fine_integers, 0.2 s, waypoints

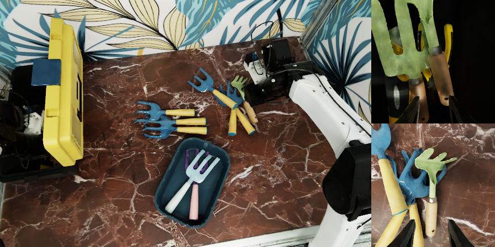R 490 -276 93, 34 6 -94, 21 -98 2, 44. L 428 358 55, 21 -20 -96, 3 -98 21, 37. Camera 145 1 757, 39 -6 -92, -16 -99 0
49013,-27563,9262,-30508,-3344,-5515,4419,42841,35766,5506,29183,729,3118,3706

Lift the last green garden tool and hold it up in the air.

49532,-27828,5060,-30892,-2363,-4150,4108,42909,35860,6310,29167,700,3374,3766
